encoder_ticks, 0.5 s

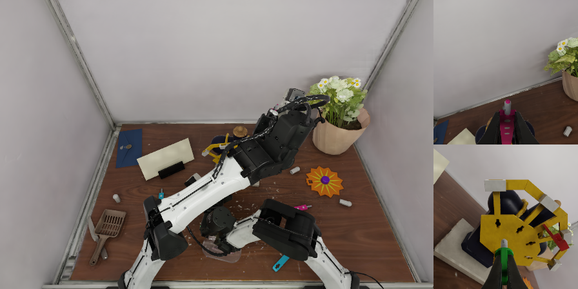R joints 65 131 67 86 78 -78, 346 47 149, 98 -18 1, -11 -57 81, 6. L joints -62 122 139 -36 -55 2, 382 -102 412, 98 -8 -20, -14 -94 -31, 18. Camera -126 46 885, 65 1 -76, 0 -100 -2
2790,3542,2806,3032,2936,1163,6,1345,3431,3625,1635,1422,2067,18

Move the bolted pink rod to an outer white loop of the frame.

2785,3565,2819,3044,2921,1160,0,1341,3444,3637,1614,1424,2065,0
